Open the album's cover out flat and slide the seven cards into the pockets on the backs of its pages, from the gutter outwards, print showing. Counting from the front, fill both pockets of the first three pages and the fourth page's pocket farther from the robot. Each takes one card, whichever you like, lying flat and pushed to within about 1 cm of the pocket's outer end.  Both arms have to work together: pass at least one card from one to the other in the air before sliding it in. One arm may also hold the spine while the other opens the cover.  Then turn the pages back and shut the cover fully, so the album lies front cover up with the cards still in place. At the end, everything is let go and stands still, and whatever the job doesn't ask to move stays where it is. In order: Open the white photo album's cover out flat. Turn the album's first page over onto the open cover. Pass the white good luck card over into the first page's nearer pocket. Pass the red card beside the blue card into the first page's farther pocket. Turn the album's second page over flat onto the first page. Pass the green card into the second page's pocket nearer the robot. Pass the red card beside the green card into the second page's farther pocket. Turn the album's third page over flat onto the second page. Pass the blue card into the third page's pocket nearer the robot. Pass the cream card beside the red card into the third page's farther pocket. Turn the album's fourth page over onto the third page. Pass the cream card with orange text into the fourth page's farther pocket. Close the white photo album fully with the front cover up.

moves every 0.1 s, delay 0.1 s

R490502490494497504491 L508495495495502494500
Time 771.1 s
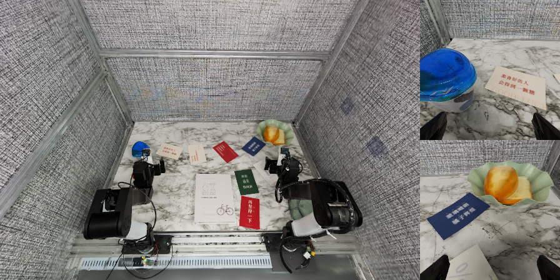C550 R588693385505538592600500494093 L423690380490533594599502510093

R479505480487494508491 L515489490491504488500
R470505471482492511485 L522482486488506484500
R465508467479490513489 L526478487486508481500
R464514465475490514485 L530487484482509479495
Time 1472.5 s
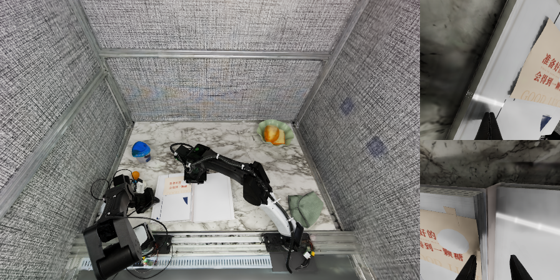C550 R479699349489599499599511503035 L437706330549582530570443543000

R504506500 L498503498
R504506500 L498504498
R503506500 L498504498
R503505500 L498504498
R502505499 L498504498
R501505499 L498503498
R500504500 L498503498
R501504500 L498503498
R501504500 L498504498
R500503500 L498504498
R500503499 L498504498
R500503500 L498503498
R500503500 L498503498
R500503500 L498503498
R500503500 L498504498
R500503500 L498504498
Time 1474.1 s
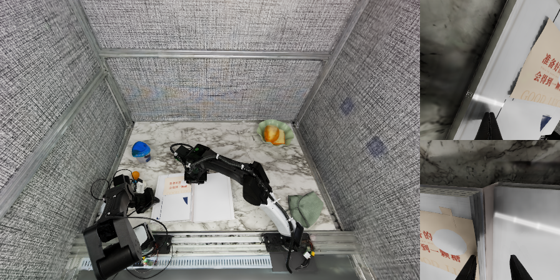C550 R480699349490599499599510503035 L437706330549582530570443543000

R500503500 L498504498
R500503500 L498503498
R501502500 L498503498
R499504499 L498503498
R497505499500500501500 L498504498
R496505499 L498504498
R495506500 L498504498
R494506500500500502500 L498503498
R493507501 L498503498
R492507500501499502500 L498503498
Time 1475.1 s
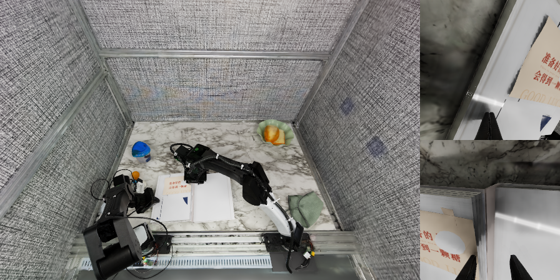C550 R479699350489599499599511503035 L437706330549582530570443543000

R491507500 L498504498
R492507499501499502500 L498504498
R492507499 L498504498
R494507498 L498503498
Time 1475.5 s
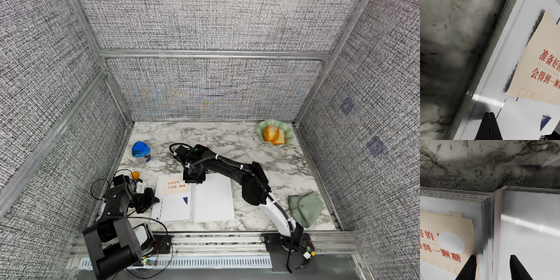C550 R477700350487599500599513503035 L437706330549582530570443543000

R496506497 L498503498
R496506497 L498504498
R497506497 L498504498
R497506497 L498504498
R497506497 L498503498
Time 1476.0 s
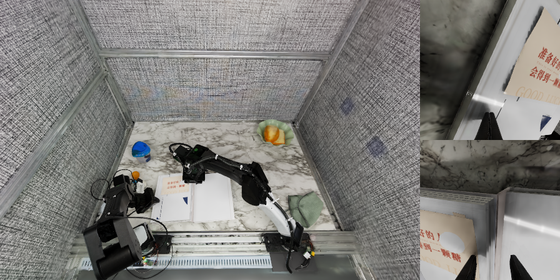C550 R477700350486599500599514503036 L437706330549582530570443543000

R498506497 L498503498
R499505497 L498503498
R499505497 L498504498
R500505497 L498504498
R499505497 L498504498
R500505497 L498503498
R500505497 L498503498
R500505497 L498504498
R500505497 L498504498
R498506497500499500500 L498504498
R497506497 L498503498
R496506497 L498503498
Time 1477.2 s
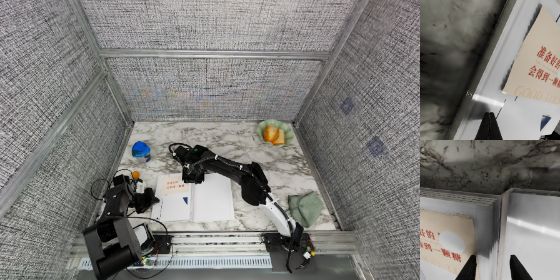C550 R476700351485599501599515504036 L437706330549582530570443543000

R497506496 L498503498
R498506496 L498504498
R498505496 L498504498
R498506496 L498504498
R498506496 L498503498
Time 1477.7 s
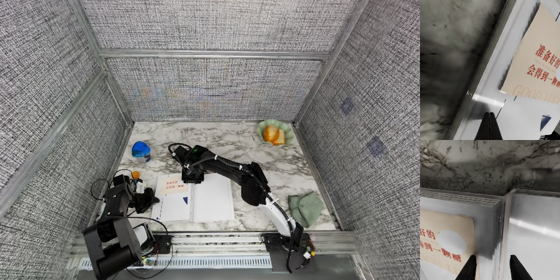C550 R475700351485599501599515504036 L437706330549582530570443543000

R498505496 L498503498
R498505496 L498503498
R498505496 L498504498
R498505496 L498504498
R498506496 L498504498
R498506496 L498503498
R498505496 L498503498
R498505496 L498503498
R498506496 L498504498
R498499498501500501500 L498504498
R497493499502500503500 L498504498
R496487499502500504500 L498503498
R496481499503500505500 L498503498
R496473499504500506500 L498504498
R497466499505500507500 L498504498
